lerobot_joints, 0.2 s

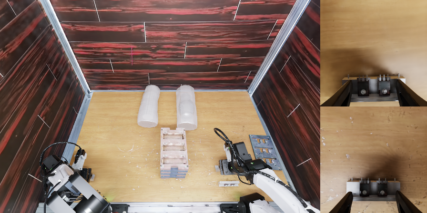R joints 14 53 25 -39 3 8, 193 -270 41, 38 2 -93, 8 -100 1, 62. L joints 53 70 30 -39 15 53, 156 437 24, 31 -2 -95, -4 -100 1, 61. Camera -111 57 890, 63 0 -78, 0 -100 -1
{"right_j1.pos": 14.0, "right_j2.pos": 53.4, "right_j3.pos": 24.8, "right_j4.pos": -39.1, "right_j5.pos": 3.5, "right_j6.pos": 8.4, "right_grip.pos": 70, "left_j1.pos": 53.0, "left_j2.pos": 69.8, "left_j3.pos": 29.9, "left_j4.pos": -39.3, "left_j5.pos": 15.3, "left_j6.pos": 53.2, "left_grip.pos": 69}

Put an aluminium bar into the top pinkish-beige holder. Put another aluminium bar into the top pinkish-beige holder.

{"right_j1.pos": 14.3, "right_j2.pos": 55.1, "right_j3.pos": 24.0, "right_j4.pos": -36.8, "right_j5.pos": 3.7, "right_j6.pos": 8.7, "right_grip.pos": 70, "left_j1.pos": 53.0, "left_j2.pos": 69.8, "left_j3.pos": 29.9, "left_j4.pos": -39.3, "left_j5.pos": 15.3, "left_j6.pos": 53.2, "left_grip.pos": 69}
